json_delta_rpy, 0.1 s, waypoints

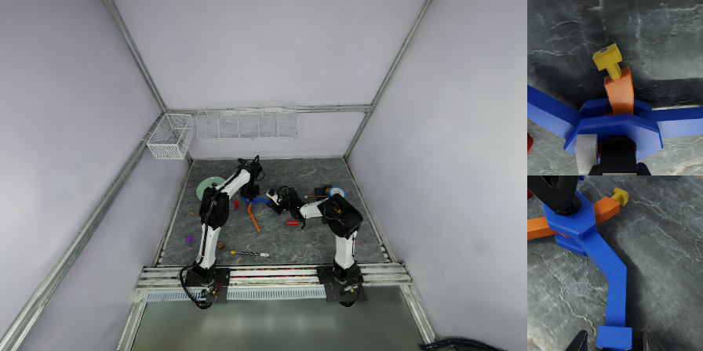R 369 4 27, 44 72 -53, 85 -52 0, 34. L 381 113 61, -3 0 -100, 3 -100 0, 19. Camera -108 38 889, 62 0 -78, -2 -100 -1

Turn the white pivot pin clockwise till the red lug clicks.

{"right": {"position": {"x": -0.5, "y": -2.4, "z": 13.0}, "rotation": {"roll": 2.3, "pitch": -0.5, "yaw": -0.6}, "grip": 0.38}, "left": {"position": {"x": 0.2, "y": 0.9, "z": 0.8}, "rotation": {"roll": 0.0, "pitch": 0.0, "yaw": -0.4}, "grip": 0.38}}
